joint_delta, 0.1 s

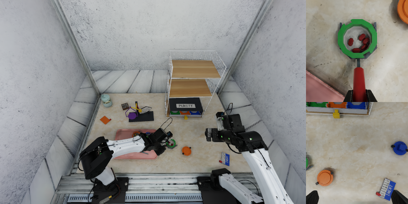R joints 10 50 65 -73 6 8, 202 -287 238, 55 0 -84, 0 -100 0, 93. L joints -57 90 52 -24 1 0, 199 -1 62, 25 -40 -88, -84 -54 1, 14. Camera -135 56 890, 66 0 -75, -1 -100 0

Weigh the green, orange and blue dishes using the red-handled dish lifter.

L500500498502501500486
